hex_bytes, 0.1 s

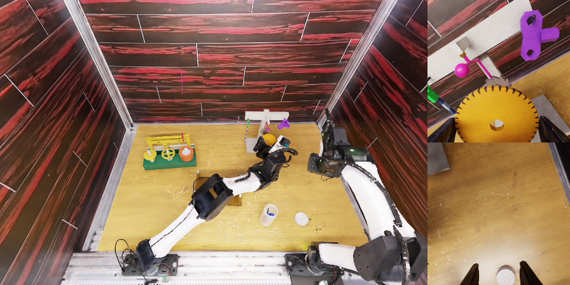R 394 671 416, 13 90 41, 95 1 -32, 40. L 248 733 599, 10 6 99, 86 49 -11, 77. Camera 885, -1 77 63, 100 1 0

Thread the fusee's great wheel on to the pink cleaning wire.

8008008008008008009237F98028108008008009C3
